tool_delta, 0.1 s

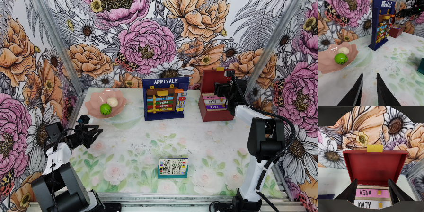R 371 672 747, -7 25 97, 100 -3 8, 69. L -274 710 455, 62 35 71, 75 0 -66, 26. Camera 887, 1 76 65, 100 -2 0

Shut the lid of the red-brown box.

R556504521499521501501 L500500500500500500501
